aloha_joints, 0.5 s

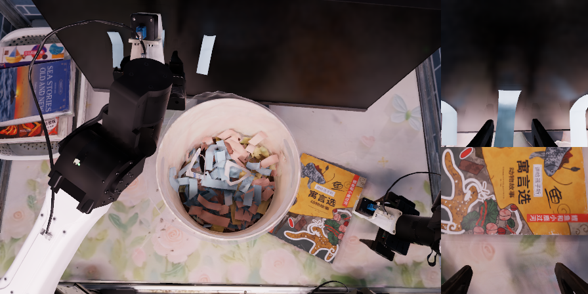R joints -34 79 46 -61 -23 -99, 196 -351 71, 15 38 -91, 91 -42 -2, 89. L joints -34 102 121 -50 -26 -14, 440 101 403, 88 -5 -47, -7 -100 -1, 40. Camera 154 -1 938, 25 1 -97, 1 -100 0
[-0.585, 1.778, 2.110, -0.875, -0.457, -0.250, 0.45, -0.588, 1.385, 0.804, -1.069, -0.405, -1.729, 0.99]

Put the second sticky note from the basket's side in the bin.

[-0.572, 1.777, 2.112, -0.876, -0.440, -0.245, 0.26, -0.588, 1.385, 0.804, -1.067, -0.405, -1.730, 1.00]
